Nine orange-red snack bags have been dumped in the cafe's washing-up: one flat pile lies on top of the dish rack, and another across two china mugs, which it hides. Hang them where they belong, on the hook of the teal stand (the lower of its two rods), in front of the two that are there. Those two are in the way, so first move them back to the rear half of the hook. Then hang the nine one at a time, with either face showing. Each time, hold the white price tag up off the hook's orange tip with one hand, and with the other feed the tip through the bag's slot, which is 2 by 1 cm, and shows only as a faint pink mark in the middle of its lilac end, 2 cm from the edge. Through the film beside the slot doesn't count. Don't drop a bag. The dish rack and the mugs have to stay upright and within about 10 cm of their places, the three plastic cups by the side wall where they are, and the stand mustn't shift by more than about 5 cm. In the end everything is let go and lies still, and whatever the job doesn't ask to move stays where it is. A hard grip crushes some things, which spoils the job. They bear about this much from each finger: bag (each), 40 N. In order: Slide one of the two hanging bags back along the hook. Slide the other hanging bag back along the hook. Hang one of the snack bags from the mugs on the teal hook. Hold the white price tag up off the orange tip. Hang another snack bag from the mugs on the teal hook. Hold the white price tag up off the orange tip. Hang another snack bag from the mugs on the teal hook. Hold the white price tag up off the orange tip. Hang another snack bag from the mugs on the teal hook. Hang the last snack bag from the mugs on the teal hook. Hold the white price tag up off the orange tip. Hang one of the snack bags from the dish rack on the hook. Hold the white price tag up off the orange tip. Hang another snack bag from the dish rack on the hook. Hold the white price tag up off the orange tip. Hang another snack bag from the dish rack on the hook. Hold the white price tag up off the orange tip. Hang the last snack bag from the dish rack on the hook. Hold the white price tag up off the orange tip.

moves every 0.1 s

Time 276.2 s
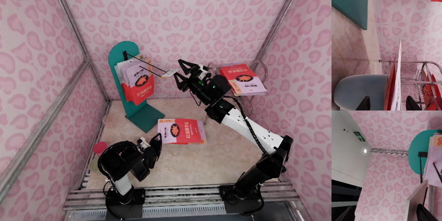C550 R510582380434466568476594524069 L488690361528512595504401511040

L503490502504500496488
L502491502503500497488
L502492502503500497488
L502493502503500497488
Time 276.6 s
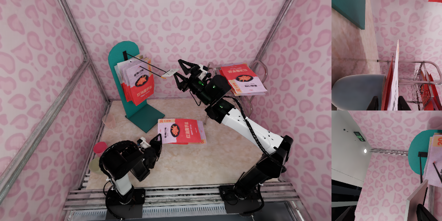C550 R510582380434466568476594524069 L488689361529510595503401510022

L502494502502500498488
L502496501501500499489
L501497501501500499492
L501497501501500499495
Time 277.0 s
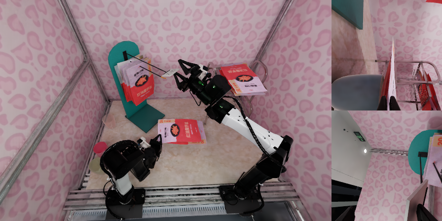C550 R510582380434466568476594524069 L488688361529508595501400508005

L501497501
hold
L501503500
L501503500
L501503500
L501503500
L501503500
L500503500
L500503500
L500503500
L500503500
L500503499
